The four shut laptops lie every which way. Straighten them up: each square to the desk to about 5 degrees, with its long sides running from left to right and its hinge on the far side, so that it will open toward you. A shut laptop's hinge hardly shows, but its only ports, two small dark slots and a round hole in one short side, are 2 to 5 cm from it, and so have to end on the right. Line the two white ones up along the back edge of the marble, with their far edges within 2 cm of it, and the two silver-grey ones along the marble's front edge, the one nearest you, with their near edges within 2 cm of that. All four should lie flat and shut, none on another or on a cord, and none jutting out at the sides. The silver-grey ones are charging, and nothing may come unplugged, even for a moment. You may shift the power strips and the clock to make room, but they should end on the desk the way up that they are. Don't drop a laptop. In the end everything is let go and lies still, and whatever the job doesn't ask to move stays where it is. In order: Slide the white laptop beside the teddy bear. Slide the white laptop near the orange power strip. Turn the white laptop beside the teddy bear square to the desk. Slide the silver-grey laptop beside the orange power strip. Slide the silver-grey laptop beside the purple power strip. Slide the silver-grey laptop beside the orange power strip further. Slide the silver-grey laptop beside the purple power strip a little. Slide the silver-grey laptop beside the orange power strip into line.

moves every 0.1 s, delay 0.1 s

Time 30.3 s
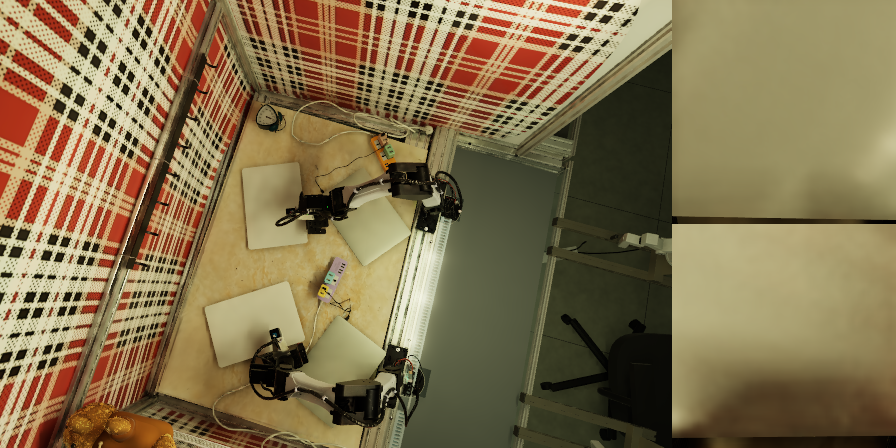C579 R480848317454588494488500599093 L463848203490595530595499533093

R493497499 L501499507503501500500
R493497499 L501499507503501500500
R493497499 L501499507503501500500
R493497499 L501499507503501500500
R493496499 L501499507503501500500
R493497499 L501499507503501500500
R483489503499505507500 L498496512506498502500
R474482506499510512500 L495492517508494503500
R464482503499514512500 L495491529509489504500
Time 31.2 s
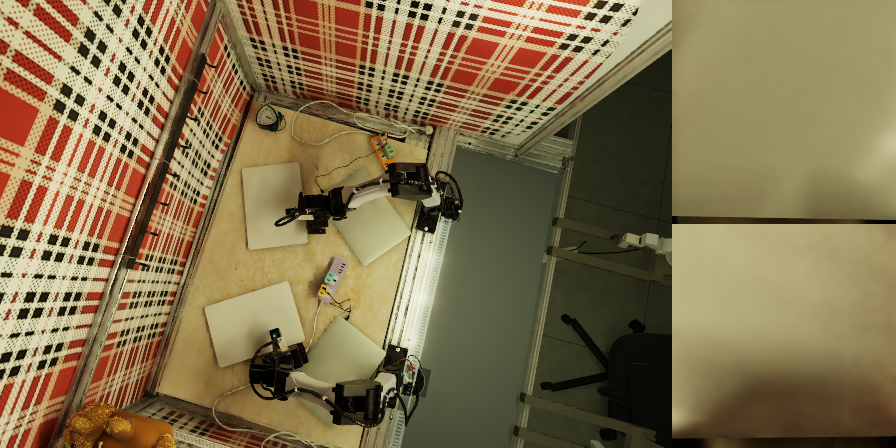C579 R480848316454589494488501599093 L463848203489595530594500534093

R455482500499517512500 L494491540510486504500
R448482500500520511500 L493490548510484505500
R449482502500521510500 L490489549511482506500
R452483504501521509500 L486488545512481507500
R454483506501520509500 L483487544512480509500
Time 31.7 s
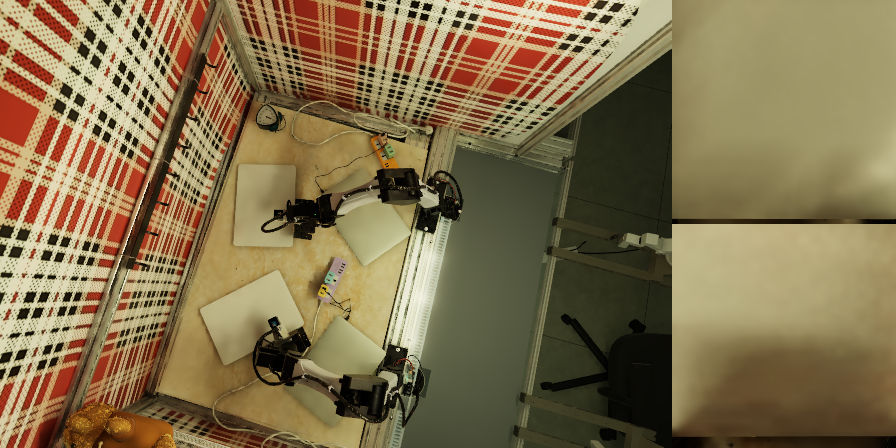C579 R467848313452587501505502600093 L464848216483593532587499549093

R500500500500500500500 L500500500500500500500
R500500500500500500500 L500500500500500500500
R505500501 L500500492499503499500
R504499502 L498500493
R504499504 L498500493
